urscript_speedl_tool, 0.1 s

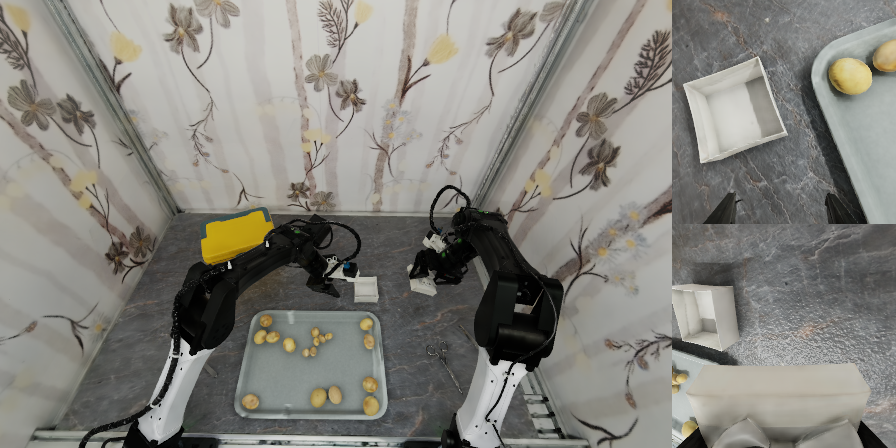R 252 686 432, -43 90 2, 90 43 -1, 72. L 14 732 432, 58 80 -13, -34 9 -94, 51. Camera 803, 1 73 68, 100 -1 0

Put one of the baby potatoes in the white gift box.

speedl(in_tool([0.000, 0.000, 0.000, 0.00, 0.00, 0.00]), a=5) # right
rq_move(69) # right
speedl(in_tool([0.002, 0.080, -0.032, -0.24, -0.57, 0.41]), a=5) # left
rq_move(133) # left
